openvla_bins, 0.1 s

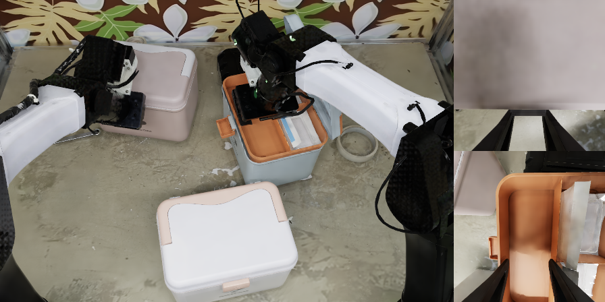R 58 -69 809, -14 28 95, 96 -21 20, 61. L -196 -79 840, 9 1 100, 99 14 -9, 42. Camera 789, 0 -54 -84

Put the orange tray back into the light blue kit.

128 128 128 127 128 128 255 128 128 128 128 128 128 84
